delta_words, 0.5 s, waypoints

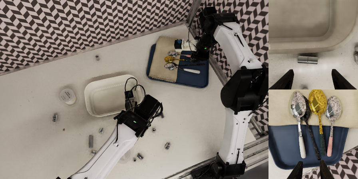R 285 673 455, -4 100 9, 20 -8 98, 28. L 1 706 172, -8 94 34, 97 0 23, 67. Camera 766, 1 92 40, 100 -1 0

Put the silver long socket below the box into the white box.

R right 2 down 6 near 17 tipnear 6 ccw 2 tipright 3 close 1 L left 5 down 3 tipnear 2 tipleft 1 close 1
